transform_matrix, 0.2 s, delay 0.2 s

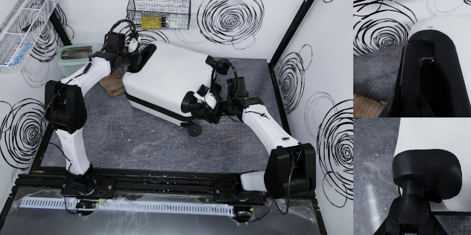R 284 -133 180, 27 72 -64, 92 -39 -4, 43. L 547 153 202, 72 -30 -62, -38 -92 0, 29. Camera -176 -43 894, 51 0 -86, 3 -100 2
right matrix: 0.279 0.920 0.275 0.284 0.577 -0.389 0.718 -0.133 0.768 -0.042 -0.639 0.180; gripper: 0.043
left matrix: 0.572 -0.384 0.724 0.547 -0.242 -0.923 -0.299 0.153 0.783 -0.004 -0.621 0.202; gripper: 0.029

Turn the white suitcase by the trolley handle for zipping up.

right matrix: 0.259 0.921 0.292 0.290 0.596 -0.390 0.702 -0.136 0.760 -0.008 -0.650 0.180; gripper: 0.036
left matrix: 0.589 -0.379 0.714 0.543 -0.238 -0.926 -0.295 0.158 0.772 0.004 -0.635 0.204; gripper: 0.022
